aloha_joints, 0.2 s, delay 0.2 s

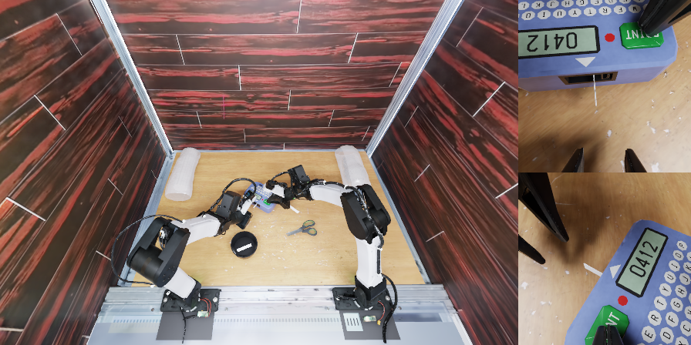R joints 27 118 76 -14 -43 -45, 373 10 63, 7 79 -62, 100 -8 0, 0. L joints -27 88 38 2 9 9, 318 109 45, 50 -44 -75, -65 -76 2, 27. Camera -127 58 876, 63 0 -77, -1 -100 -1
[-0.473, 1.541, 0.657, 0.040, 0.158, 0.156, 0.31, 0.479, 2.054, 1.326, -0.244, -0.742, -0.782, 0.00]

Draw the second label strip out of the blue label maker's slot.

[-0.480, 1.630, 0.705, 0.097, 0.132, 0.139, 0.32, 0.448, 2.156, 1.504, -0.296, -0.853, -0.792, 0.00]
